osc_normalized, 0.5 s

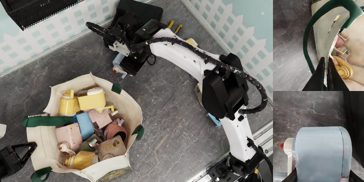R 491 -185 73, 21 15 -97, 45 -89 -5, 60. L 372 212 187, 24 -75 -62, -24 -67 71, 4. Camera 160 1 820, 29 -18 -94, -53 -85 0

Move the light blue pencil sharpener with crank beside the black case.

[-0.004, -0.001, -0.104, -0.009, 0.009, 0.019, -0.13, 0.005, 0.015, 0.000, 0.001, 0.001, 0.008, 1.00]
